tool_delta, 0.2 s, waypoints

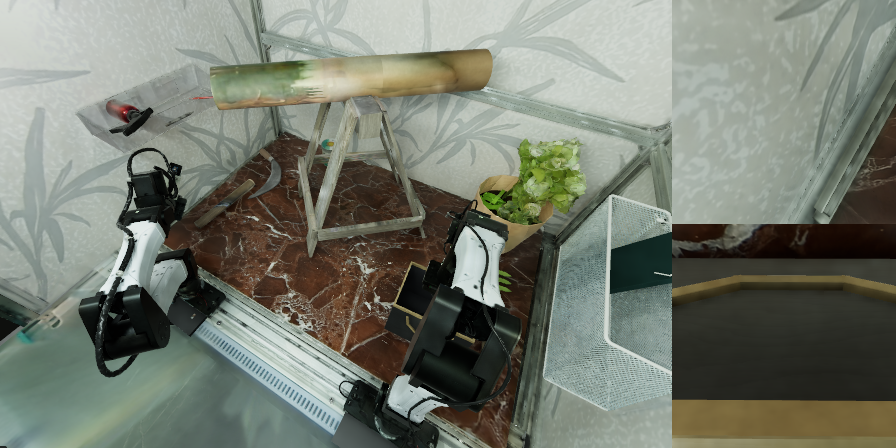R 241 651 294, -4 100 -7, 89 1 -46, 4. L -499 631 596, -42 53 74, 84 54 9, 22. Camera 782, 0 78 62, 100 0 0

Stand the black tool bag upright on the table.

R516500489501509506496 L500500500500500500499
